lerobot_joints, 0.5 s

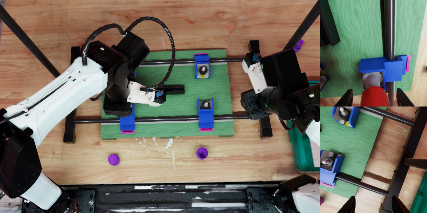R joints 21 67 52 -53 0 0, 248 -215 133, 36 13 -92, 34 -94 0, 49. L joints -36 101 78 -68 -1 60, 257 123 93, -1 1 -100, -100 9 2, 55. Camera -7 3 846, 32 3 -95, -1 -100 -3
{"right_j1.pos": 20.9, "right_j2.pos": 67.0, "right_j3.pos": 52.4, "right_j4.pos": -52.8, "right_j5.pos": 0.0, "right_j6.pos": 0.0, "right_grip.pos": 53, "left_j1.pos": -36.1, "left_j2.pos": 101.1, "left_j3.pos": 77.9, "left_j4.pos": -67.9, "left_j5.pos": -0.5, "left_j6.pos": 59.9, "left_grip.pos": 58}

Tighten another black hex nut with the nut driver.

{"right_j1.pos": 20.9, "right_j2.pos": 67.0, "right_j3.pos": 52.4, "right_j4.pos": -52.8, "right_j5.pos": 0.0, "right_j6.pos": 0.0, "right_grip.pos": 53, "left_j1.pos": -36.4, "left_j2.pos": 99.9, "left_j3.pos": 77.1, "left_j4.pos": -67.4, "left_j5.pos": -0.2, "left_j6.pos": -16.0, "left_grip.pos": 59}
